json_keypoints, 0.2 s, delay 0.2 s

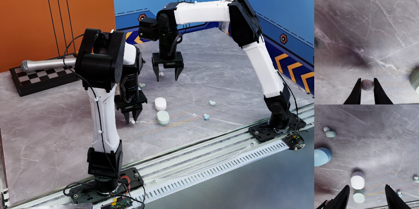R 315 -38 96, 0 0 -100, -32 -95 0, 61. L 217 146 38, -1 -1 -100, -6 -100 1, 19. Camera -623 446 790, 71 -34 -61, -42 -91 0
{"right": {"points": [315.4, -37.2, 216.0, 328.2, 0.6, 95.8, 301.9, -76.0, 96.2]}, "left": {"points": [218.0, 146.9, 157.7, 215.8, 126.6, 37.8, 218.3, 166.0, 37.5]}}

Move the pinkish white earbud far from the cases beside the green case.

{"right": {"points": [314.7, -32.7, 214.6, 326.3, 5.8, 94.7, 299.0, -69.5, 94.6]}, "left": {"points": [185.9, 139.3, 165.2, 178.8, 123.3, 45.2, 194.0, 154.3, 45.1]}}
